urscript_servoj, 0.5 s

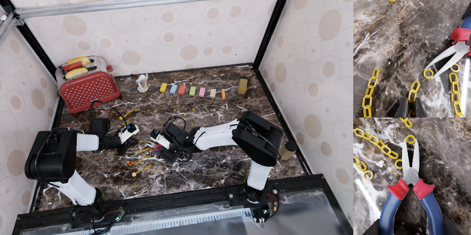R joints 57 100 50 -8 0 -1, 225 24 22, 30 44 -85, 83 -56 0, 65. L joints -5 95 32 1 43 52, 289 165 13, 28 -71 -65, -93 -37 0, 9. Camera -178 -2 859, 57 -4 -82, -11 -99 -2
servoj([0.9899, 1.7492, 0.8752, -0.1391, 0.0012, -0.0114]) # right
rq_move(77) # right
servoj([-0.0898, 1.6638, 0.5589, 0.0198, 0.7475, 0.9131]) # left
rq_move(231) # left

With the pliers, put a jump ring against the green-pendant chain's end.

servoj([0.9915, 1.7680, 0.8892, -0.1148, 0.0042, -0.0012]) # right
rq_move(189) # right
rq_move(234) # left
